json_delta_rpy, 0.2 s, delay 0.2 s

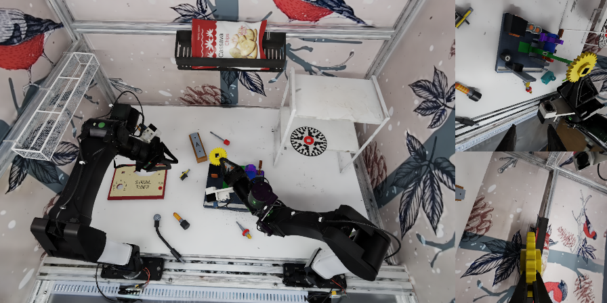R 298 8 238, 80 59 6, -24 22 95, 8. L 266 170 272, 10 -66 -75, 23 -72 66, 29. Camera -108 -19 932, 54 2 -84, 4 -100 0

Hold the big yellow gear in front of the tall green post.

{"right": {"position": {"x": 7.8, "y": -2.7, "z": 25.0}, "rotation": {"roll": 3.5, "pitch": -4.1, "yaw": 5.2}, "grip": 0.00}, "left": {"position": {"x": 7.9, "y": -4.0, "z": 14.5}, "rotation": {"roll": -4.3, "pitch": -5.0, "yaw": -3.7}, "grip": 0.30}}
